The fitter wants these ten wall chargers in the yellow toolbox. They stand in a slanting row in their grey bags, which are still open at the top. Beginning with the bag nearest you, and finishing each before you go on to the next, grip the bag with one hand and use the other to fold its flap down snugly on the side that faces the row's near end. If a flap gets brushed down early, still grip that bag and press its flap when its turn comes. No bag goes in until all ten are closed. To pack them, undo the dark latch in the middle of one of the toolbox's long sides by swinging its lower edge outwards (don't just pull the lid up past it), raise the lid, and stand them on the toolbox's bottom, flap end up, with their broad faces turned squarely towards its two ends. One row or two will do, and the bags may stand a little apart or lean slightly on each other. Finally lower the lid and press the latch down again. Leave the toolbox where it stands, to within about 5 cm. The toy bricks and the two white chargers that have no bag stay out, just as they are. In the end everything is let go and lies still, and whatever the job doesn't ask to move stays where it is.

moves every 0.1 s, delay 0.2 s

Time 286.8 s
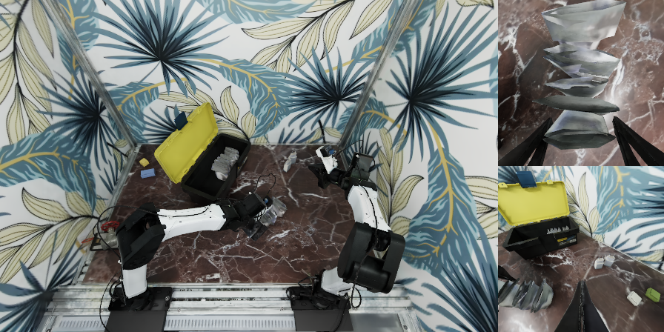C552 R557666381439539570576501565000 L509707342536588530563501423083

L499500499500500500476
L499501499500500500484
L499501499500500500484
L499501499500500500484
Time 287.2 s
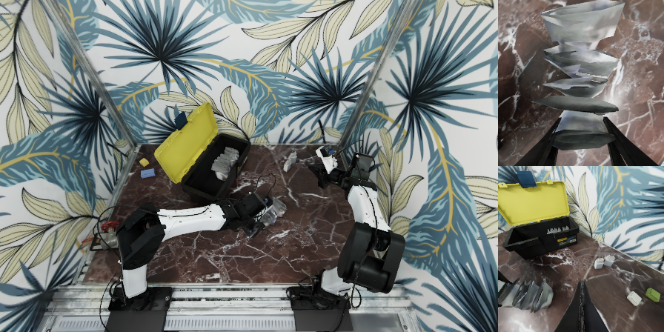C552 R557666381439539570576501565000 L509707341537588530563501422056

L495490496
L491479493
L485458499502500497490
L479437507505500494490
L477423516507499491490
L475421522508499491490
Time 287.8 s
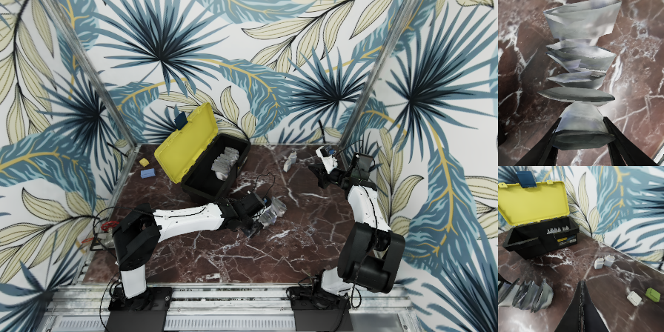C552 R557666381439539570576501565000 L506703341536588529563500422056

L474426525506497493490
L472433526504496496490
L467442530501493499490
L463449532499491501490
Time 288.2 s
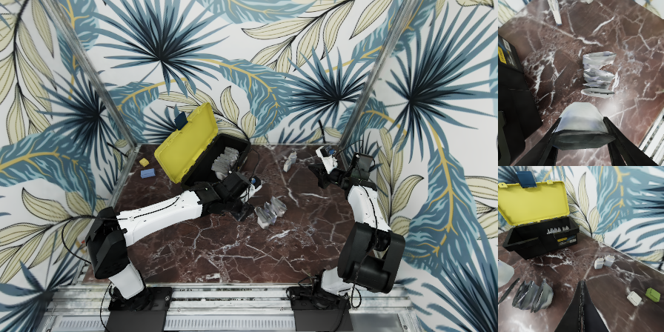C552 R557666381439539570576501565000 L499681350542583537566500425056

L462464531497491502490
L464481528495491503490
L468498524494492505490
L470505524493493505490
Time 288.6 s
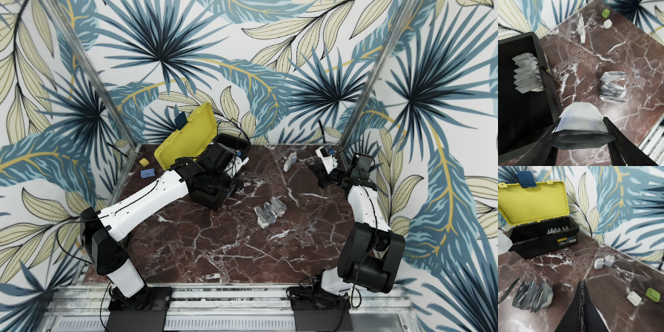C552 R557666381439539570576501565000 L487663365539581544575500434056

L471503526495492503490
L470500529497492502490
L479499520498494501490
L481499521498494501490
